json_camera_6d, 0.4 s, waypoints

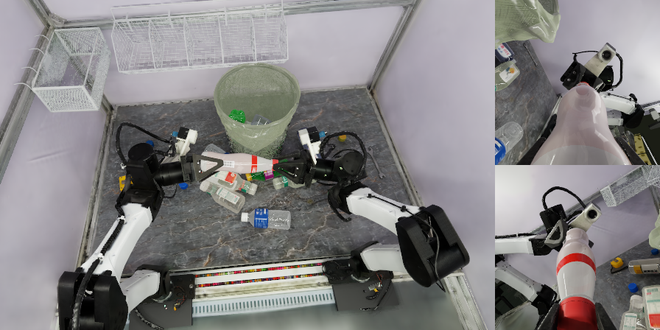R 79 -2 748, -99 -12 -8, -1 -51 86, 30. L -78 1 739, 98 -17 13, 11 -13 -99, 51. Camera 940, -2 -49 -87
{"right": {"position": [0.079, -0.002, 0.748], "rotation": [0.140, -0.855, -0.499, -0.011, -0.505, 0.863], "gripper": 0.030}, "left": {"position": [-0.078, 0.001, 0.739], "rotation": [-0.187, -0.976, 0.112, 0.105, -0.133, -0.985], "gripper": 0.051}}

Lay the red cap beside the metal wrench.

{"right": {"position": [0.082, -0.002, 0.750], "rotation": [0.077, -0.009, -0.997, 0.126, -0.992, 0.019], "gripper": 0.000}, "left": {"position": [-0.078, 0.000, 0.739], "rotation": [-0.185, -0.976, 0.117, 0.105, -0.138, -0.985], "gripper": 0.011}}
